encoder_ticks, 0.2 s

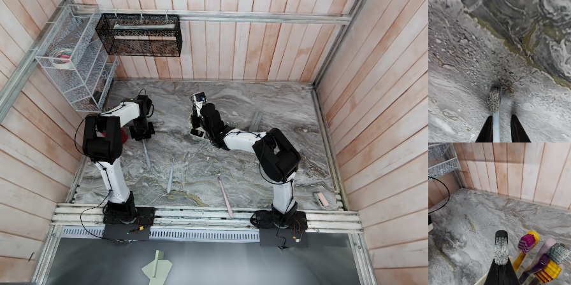R joints 44 110 67 26 12 10, 424 58 164, 81 50 -30, 49 -86 -12, 6. L joints -4 113 76 -56 -8 -27, 347 304 18, -3 14 -99, 38 -91 -14, 19. Camera -198 -47 961, 50 2 -87, 3 -100 0
2545,3297,2807,2340,2183,2167,6,1999,3333,2918,1411,1960,1739,19

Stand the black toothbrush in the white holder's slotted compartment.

2554,3312,2806,2357,2200,2164,0,2003,3336,2903,1417,1959,1751,20
